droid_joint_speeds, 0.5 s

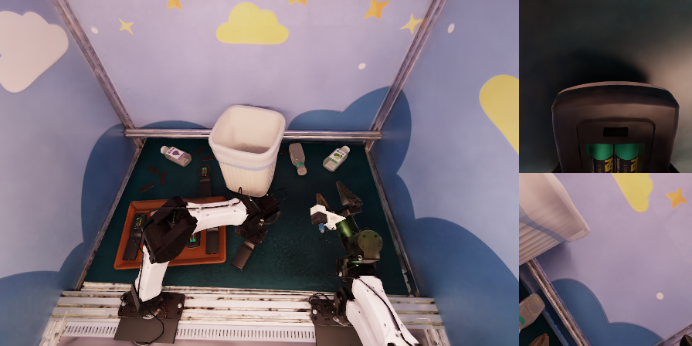R joints 1 42 9 49 -19 -55, 285 -247 277, 91 35 23, 0 -55 84, 78. L joints -52 119 82 -49 -2 -27, 241 -6 16, 6 -3 -100, -44 -90 0, 49. Camera -123 -55 895, 61 3 -79, 4 -100 -1

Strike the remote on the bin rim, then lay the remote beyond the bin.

[0.03, -0.02, 0.28, -0.26, -0.37, -0.52, 0.17, -0.08, -0.28, -0.09, 0.06, -0.11, -0.09, 0.94]
